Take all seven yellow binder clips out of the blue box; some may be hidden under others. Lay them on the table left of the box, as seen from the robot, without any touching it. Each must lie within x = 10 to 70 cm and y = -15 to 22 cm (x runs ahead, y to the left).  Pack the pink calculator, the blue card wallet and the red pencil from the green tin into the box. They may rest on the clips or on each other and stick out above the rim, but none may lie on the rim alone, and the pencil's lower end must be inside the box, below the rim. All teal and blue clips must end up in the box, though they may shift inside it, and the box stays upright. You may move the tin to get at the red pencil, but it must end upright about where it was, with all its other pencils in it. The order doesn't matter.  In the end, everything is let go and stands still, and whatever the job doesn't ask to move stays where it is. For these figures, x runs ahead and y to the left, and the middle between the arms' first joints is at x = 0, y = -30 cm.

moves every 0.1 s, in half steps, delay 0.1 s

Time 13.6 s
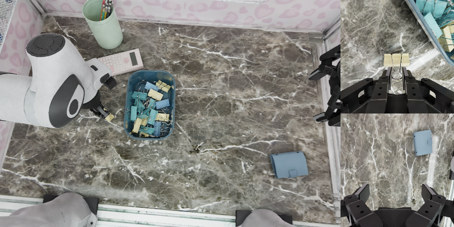C574 R577613292499600501494501400085e568529173 L441673300500599488576492435017e424522235

L502516518
L503516516
L503512514
L503508510
L503504506
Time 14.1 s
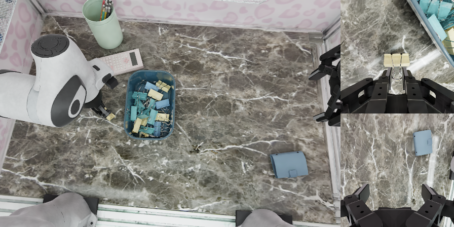C574 R577613292499600501494501400085e568529173 L441675302499599489576493435017e424523239

hold
L502496500
L500494498
L500494496
L500494496
L500494496
L500494496
L500494496
L500494496
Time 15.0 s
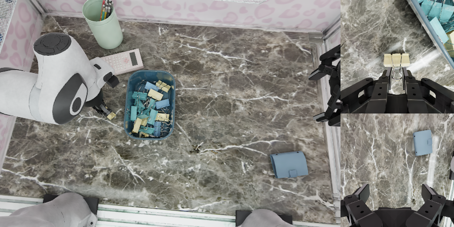C574 R577613292499600501494501400085e568529173 L442676303499599488576493436017e424523241

L498494498
L498494498
L498496496
L498496496
L497498494
